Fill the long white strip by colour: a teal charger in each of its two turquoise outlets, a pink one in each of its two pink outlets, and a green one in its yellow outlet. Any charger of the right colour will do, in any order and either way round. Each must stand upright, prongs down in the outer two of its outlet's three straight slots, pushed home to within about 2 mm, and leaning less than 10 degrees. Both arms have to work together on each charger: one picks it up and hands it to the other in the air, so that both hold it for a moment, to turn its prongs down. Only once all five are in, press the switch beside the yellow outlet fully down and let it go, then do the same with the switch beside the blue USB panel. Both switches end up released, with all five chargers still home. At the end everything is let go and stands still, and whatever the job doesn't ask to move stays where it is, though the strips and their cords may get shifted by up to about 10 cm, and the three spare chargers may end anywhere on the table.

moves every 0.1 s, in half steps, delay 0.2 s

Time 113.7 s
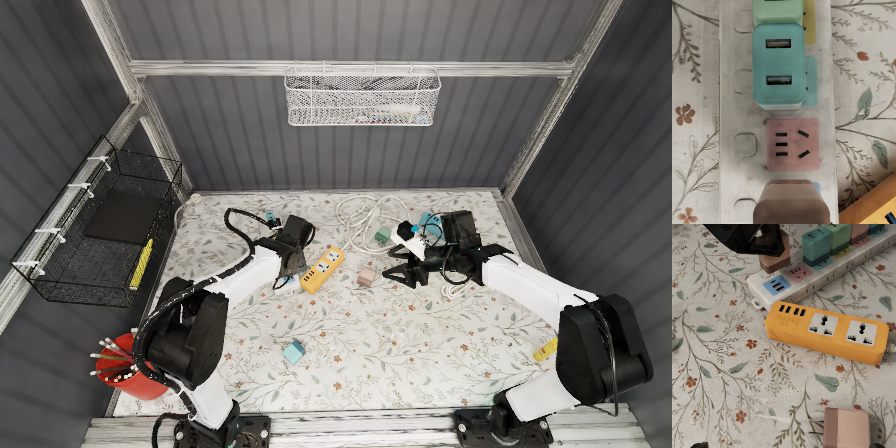C550 R530673362414548519528512595066 L465695376484585550595500531025

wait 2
L502496514503500497490
L501490529507500496490
L501488529509500496490
L502490531509502496490
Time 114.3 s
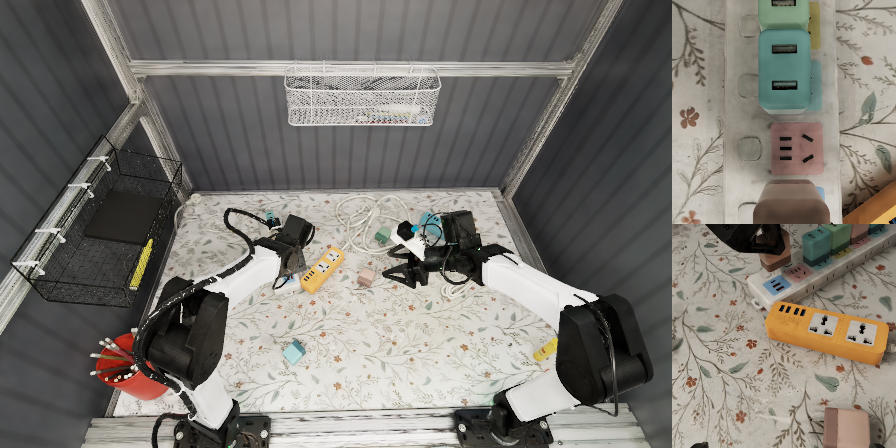C550 R530673362414548519528512595066 L464695376483585550595501531025

L502490532509502496490
L500496531507502496490
L502496524505502497490
L504494522505504497490
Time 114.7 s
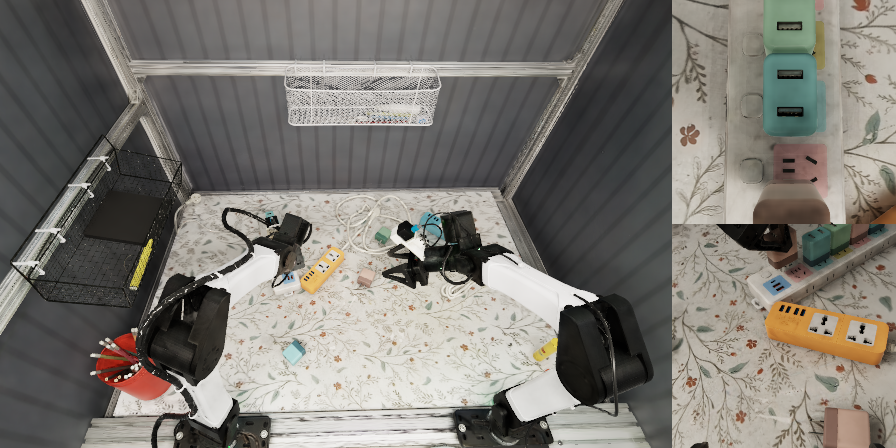C550 R530673362414548519528512595066 L463696379482583552595500532025

L506492521503504497490
L502496522
L501500520
L506492521503504495490
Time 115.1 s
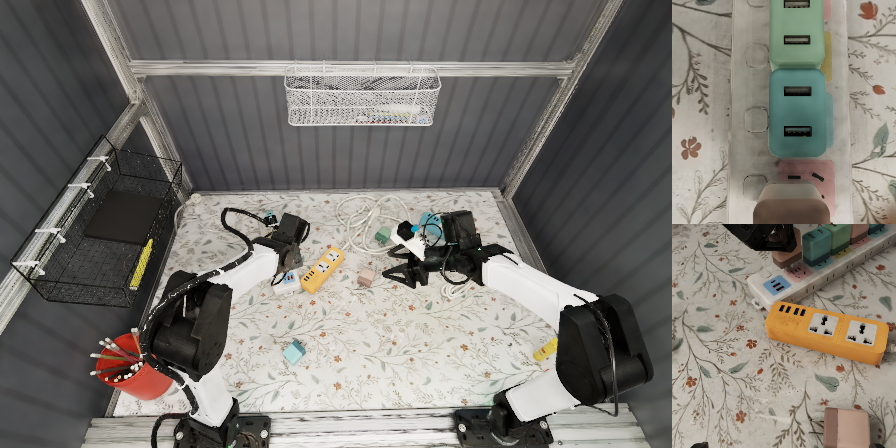C550 R530673362414548519528512595066 L461698381482583552595501532025

L511486518505504495490
L512486515505504495490
L514484515505504495490
L514486513505504495490
